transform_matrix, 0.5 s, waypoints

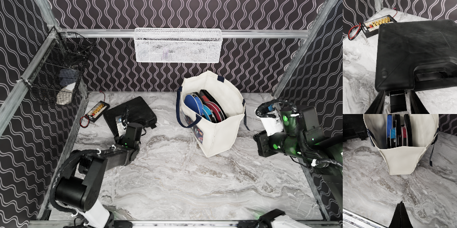R 225 -222 332, 61 22 -76, 34 -94 0, 0. L 400 281 84, 75 39 -54, 45 -89 -2, 36. Camera -119 61 888, 62 -1 -78, 0 -100 1
right matrix: 0.713 0.341 0.613 0.225 0.259 -0.940 0.221 -0.222 0.652 0.001 -0.759 0.332; gripper: 0.000
left matrix: 0.487 0.449 0.749 0.400 0.230 -0.893 0.387 0.281 0.843 -0.016 -0.538 0.084; gripper: 0.036

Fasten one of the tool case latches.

right gripper: 0.001
left matrix: 0.132 0.550 0.825 0.385 0.152 -0.833 0.532 0.262 0.980 0.055 -0.193 0.054; gripper: 0.050
